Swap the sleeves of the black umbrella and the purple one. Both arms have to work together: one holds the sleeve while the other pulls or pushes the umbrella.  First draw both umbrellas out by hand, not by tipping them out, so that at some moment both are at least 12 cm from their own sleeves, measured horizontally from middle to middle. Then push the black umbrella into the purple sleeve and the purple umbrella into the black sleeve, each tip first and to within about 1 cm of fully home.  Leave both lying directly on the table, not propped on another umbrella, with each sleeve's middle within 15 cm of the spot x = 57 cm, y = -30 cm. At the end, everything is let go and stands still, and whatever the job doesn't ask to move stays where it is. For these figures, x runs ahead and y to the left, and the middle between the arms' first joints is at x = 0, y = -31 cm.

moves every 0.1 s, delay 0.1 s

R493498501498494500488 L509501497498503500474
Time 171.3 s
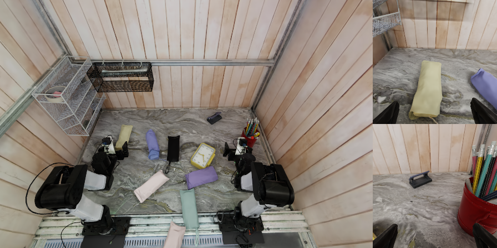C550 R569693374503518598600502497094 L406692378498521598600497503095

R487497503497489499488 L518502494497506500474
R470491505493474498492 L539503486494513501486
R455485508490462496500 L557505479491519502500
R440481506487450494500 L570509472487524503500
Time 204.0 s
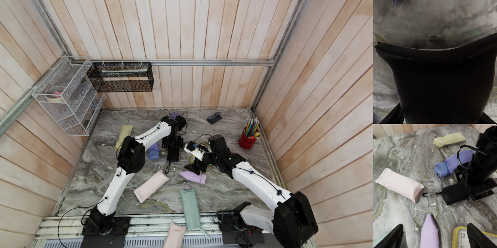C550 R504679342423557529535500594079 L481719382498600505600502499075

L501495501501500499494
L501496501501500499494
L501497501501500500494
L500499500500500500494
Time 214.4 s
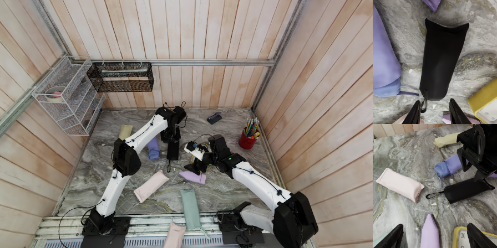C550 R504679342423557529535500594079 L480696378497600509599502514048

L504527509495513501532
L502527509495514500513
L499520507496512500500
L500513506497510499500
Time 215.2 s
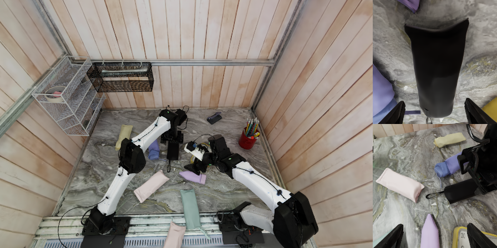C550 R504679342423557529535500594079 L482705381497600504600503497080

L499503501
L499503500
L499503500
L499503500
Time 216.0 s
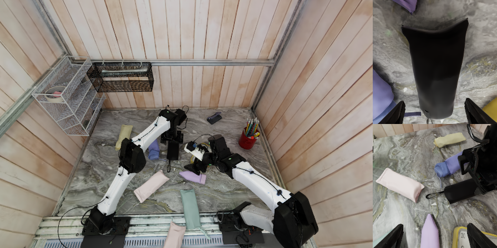C550 R504679342423557529535500594079 L481707381497600502600503496080

L500497500
L500497500
L500502501
L500506502
L499518502
L499527502501499500500
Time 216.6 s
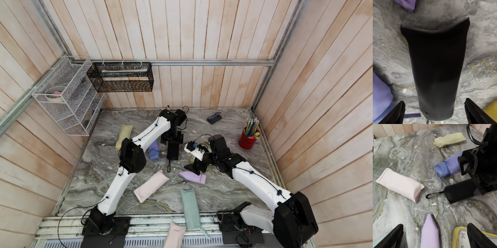C550 R504679342423557529535500594079 L481709381497600502600503496080

L499529503
L502521507505499497500
L504509510507499496500
L503507509506499497500
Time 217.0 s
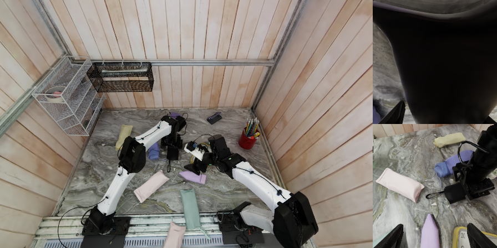C550 R504679342423557529535500594079 L479719379495600498600505496080

L503506508505499498500
L502506507504499499500
L501506506503499499500
L500505505503499500500
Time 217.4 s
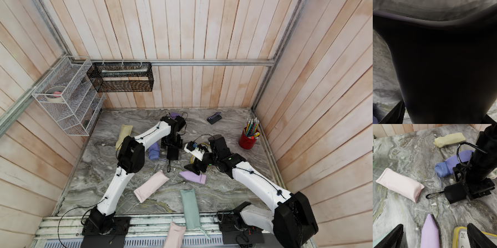C550 R504679342423557529535500594079 L480719380497600501600503496080

L499505503
L499505503
L499505503
L499505503
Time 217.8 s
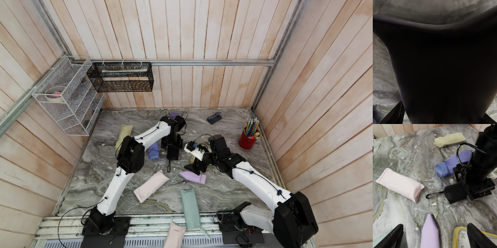C550 R504679342423557529535500594079 L480719380498600501600502496080

L499505502
L499505502
L498505501
L498505501
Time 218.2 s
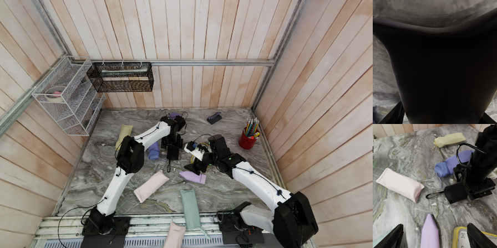C550 R504679342423557529535500594079 L481719381499600503600502496080

L498505500
L498505500
L498505500
L498504500
L498504500
L499503501
L499501502501499501500
L500498504
L502495506502499500500
L502493505
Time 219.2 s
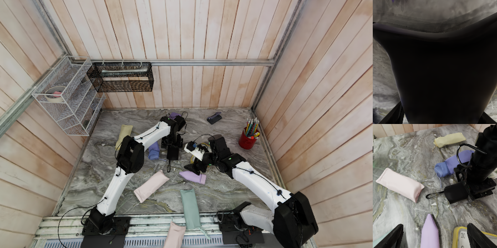C550 R504679342423557529535500594079 L481719382499600504600502496080

L503492505502499500500
L502492503
L502492501
L502492500
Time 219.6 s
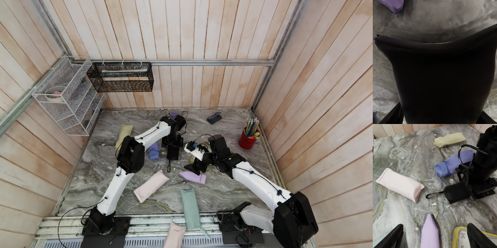C550 R504679342423557529535500594079 L481719384498600507600502497080

L502492499
L502492499
L502492500
L502493499
L501495498
L500499496
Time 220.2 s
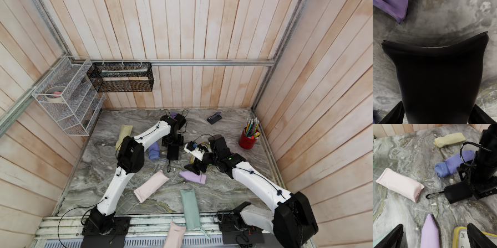C550 R504679342423557529535500594079 L482717385499600508600501497080

L499500496
hold
hold
hold
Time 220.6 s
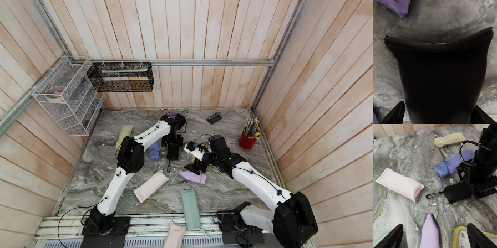C550 R504679342423557529535500594079 L481717384498600507600502497080

hold
L501500500500501499494
L501500500500501499494
L501500500500501499487
L501500499500501499487
L501500500500501499487
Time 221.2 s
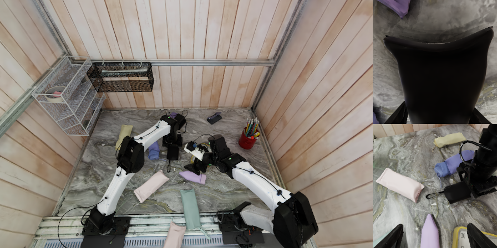C550 R504679342423557529535500594079 L481717384499600507600502497064

L501500500500501499487
L500499500500500500487
L500499499500500500487
L499499499500500500487
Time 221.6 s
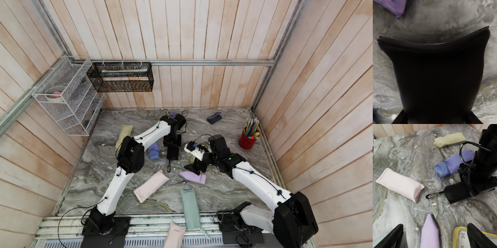C550 R504679342423557529535500594079 L482717384499600507600501497056

L499499499500500500487
L499499499500500500494
L500499499500500500494
L499499499500500500494
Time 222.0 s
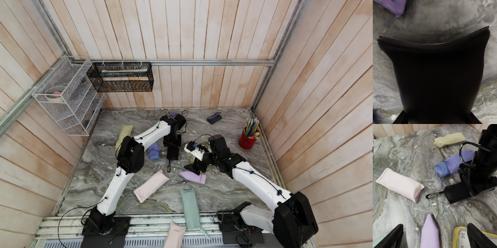C550 R504679342423557529535500594079 L482717384500600507600501497055

L499498499500500501504
hold
hold
hold
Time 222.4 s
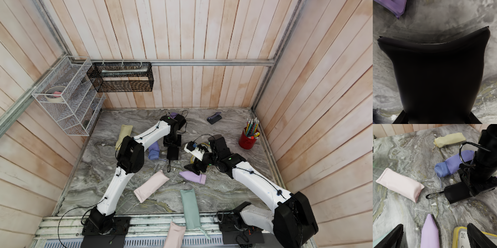C550 R504679342423557529535500594079 L482717384500600507600501497055

L499499500
hold
hold
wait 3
L501500503
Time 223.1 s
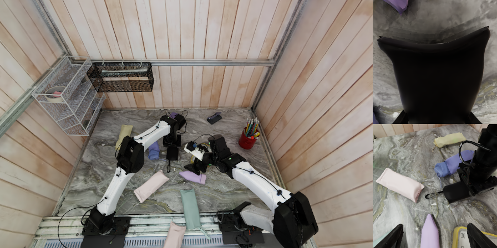C550 R504679342423557529535500594079 L481717383498600505600502497055

L502500504
L503500504
L503501504
L503501504
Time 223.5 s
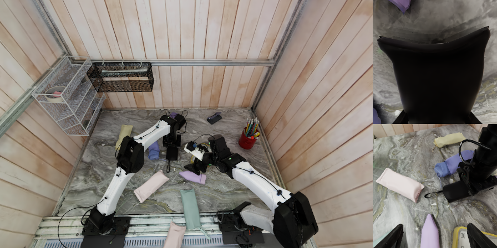C550 R504679342423557529535500594079 L481717383498600506600502497055

L502501504
L502500503
L501500502
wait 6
L501499500
L502499501
L504497502
L505497503
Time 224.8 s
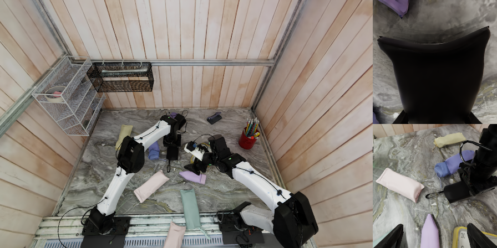C550 R504679342423557529535500594079 L482717385499600507600501497055

L504497501
L501498498
L499493495
L499488495499500501500
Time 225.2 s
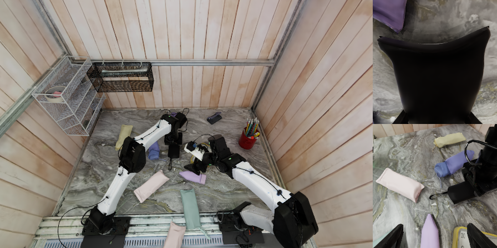C550 R504679342423557529535500594079 L484716387500600509600500497055

L498474494501500501500
L498461494503500501500
L497446493506498501500
L497436491508495500500
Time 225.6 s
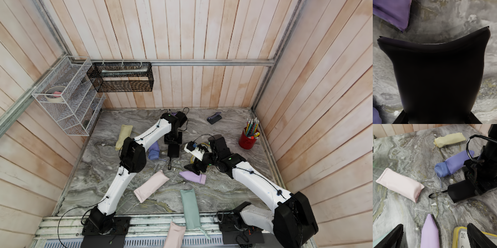C550 R504679342423557529535500594079 L483711387499599510600501497055

L489437479505483500500
L482440470504472499500
L472448458501458499500
L465460448498448499500
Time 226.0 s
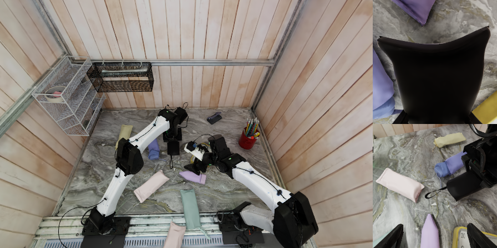C550 R504679342423557529535500594079 L480698380496599513599501517055

R494501500 L463468444497441498500
R487503500 L463472443498437497500
R476505501 L465472445499437497500
R470508504 L467472447499439496500
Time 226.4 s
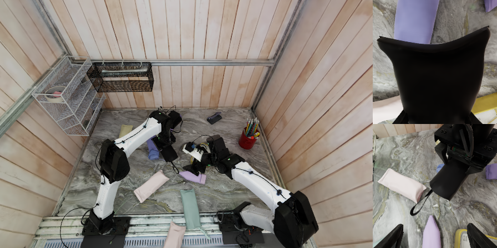C550 R500679341423557527532500595079 L469691364491599506574502567055

R471507506500503500500 L474476457499450496500
R475503509501505500500 L480482463498460496500
R485497511502505501500 L488489475498474498500
R492494512502505502500 L492493482497485499500
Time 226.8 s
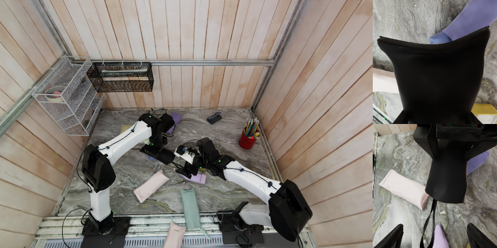C550 R492683339423559525532501595079 L464686355493600505540499591055

R497495511502504502500 L495494486497492499500
R498496509501503501500 L495494487497495499500
R498497508501503501500 L495494487497497500500
R498498507 L495494488497498500500
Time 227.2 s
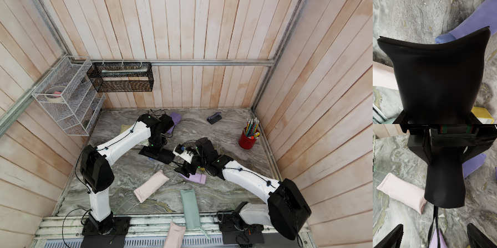C550 R492682341423558527533500594079 L464686355493600504535499594056

R499498506 L495494489
R499498504 L496494491
R499498503 L497497494
L499500497
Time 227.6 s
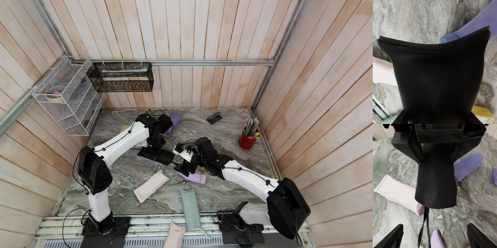C550 R491681342423557529535500594079 L462684352493600502534500594056

hold
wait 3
R497502500
R494503501
R488506503500499502500
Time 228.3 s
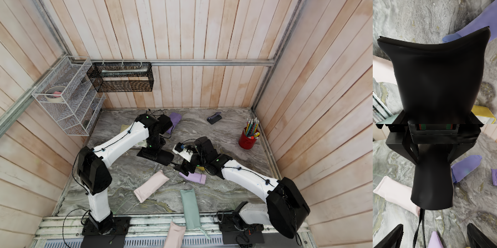C550 R491682343424558529536500593079 L462684352493600502534501594056

R481506504500498503500
R478505506501498504500
R477503506501499504500
R481498505502499503500
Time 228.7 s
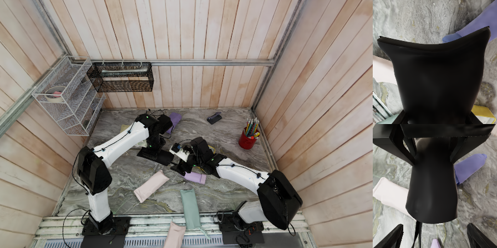C550 R486686344423557527534502594079 L462684352493600502534501594056

R485495504502500503500
R491495503
R495497501
R497499500
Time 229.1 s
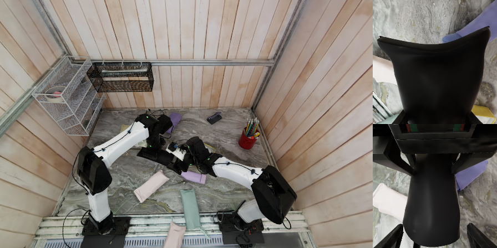C550 R483685346421555528535501594079 L462684352493600502534501594056

R497499499
R497500498
R498500498
hold
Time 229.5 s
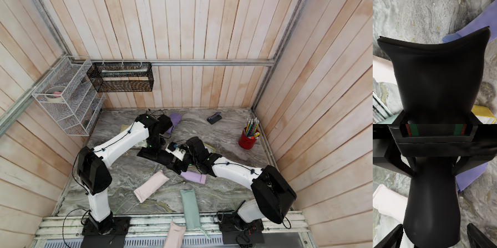C550 R482685345421555528534501594079 L462684352493600502534501594056

hold
R500500500500500500460
R500500500500500500460
R500500500500500500460
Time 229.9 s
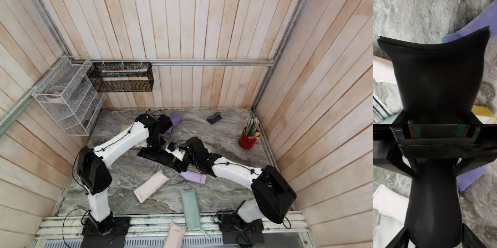C550 R482685345421555528534501594051 L463684352493600502534500594056

R500501500500500500460
R500500500500500500460
R500500500500500500460
hold
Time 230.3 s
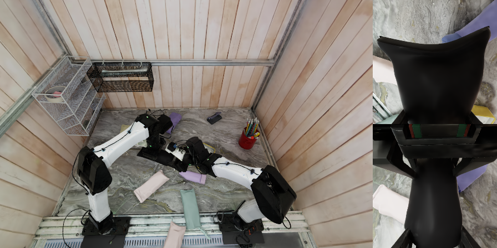C550 R482685345421555528534501594051 L463684352493600502534500594056

hold
hold
hold
L500500500500500500506
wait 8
R500498498499502496490 L499500500501497504500
R500496497497505492490 L499499500503495507500
